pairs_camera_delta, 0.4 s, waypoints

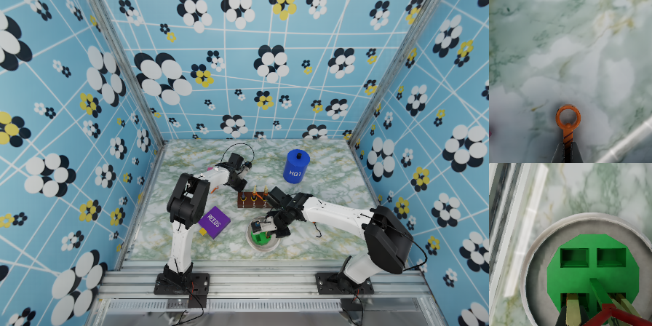R 99 285 814, -38 66 65, -28 -75 60, 8. L -21 115 1022, 27 33 91, 76 50 -41, 6. Camera 884, -1 -62 -78

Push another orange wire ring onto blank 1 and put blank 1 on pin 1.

R: position x=+4 y=-20 z=-28 rotation rx=-0.6 ry=+0.2 rz=-0.1 grip=-8 | L: position x=-5 y=-15 z=-35 rotation rx=-6.2 ry=-1.3 rz=-11.8 grip=-6
